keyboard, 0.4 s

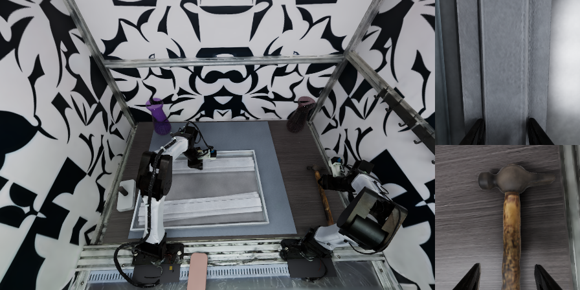R 522 816 384, -6 89 44, 99 10 -7, 52. L -86 851 505, 32 95 4, 4 3 -100, 42. Camera 880, 0 80 60, 100 0 0

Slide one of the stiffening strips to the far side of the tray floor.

L> d1 w1 x12
